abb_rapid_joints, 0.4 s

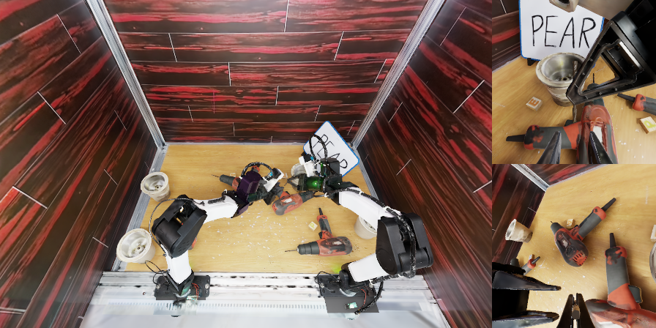R joints 10 86 52 -4 -40 21, 367 -122 166, 46 74 -49, 38 -67 -64, 4. L joints -43 103 56 26 16 6, 344 -74 156, 47 -81 -35, -86 -50 0, 24. Camera -134 62 897, 63 0 -78, 0 -100 -1
T_ROB_R: MoveAbsJ [10.5,85.9,52.0,-4.2,-39.5,20.8], vmax, fine, tool0;
T_ROB_R: g_MoveTo 3.7;
T_ROB_L: MoveAbsJ [-42.6,102.5,56.4,25.6,15.9,6.3], vmax, fine, tool0;
T_ROB_L: g_MoveTo 23.9;

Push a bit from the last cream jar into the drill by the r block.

T_ROB_R: g_MoveTo 0.0;
T_ROB_L: MoveAbsJ [-43.4,107.4,60.2,27.1,15.2,6.2], vmax, fine, tool0;
T_ROB_L: g_MoveTo 23.4;
